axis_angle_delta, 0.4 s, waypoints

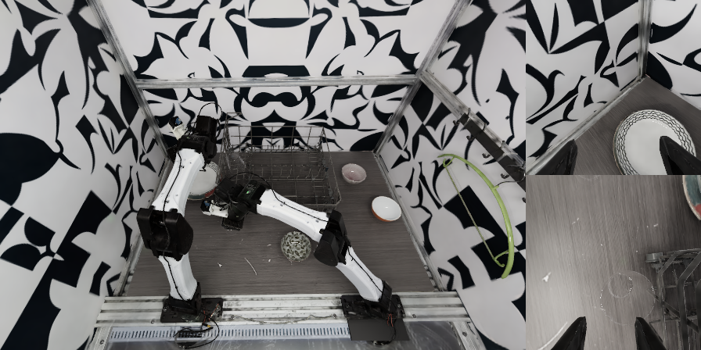R 264 188 140, 13 39 -91, 99 -14 8, 40. L 462 366 310, 47 73 -49, 78 -61 -16, 75. Camera -120 67 885, 63 -1 -78, -2 -100 0

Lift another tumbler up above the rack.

right position: -0.6 -0.7 -0.6; rotation: -0.94 0.19 0.29 3.1; gripper: 4.0
left position: -1.0 5.1 2.6; rotation: 0.18 -0.53 0.83 9.8; gripper: 7.5
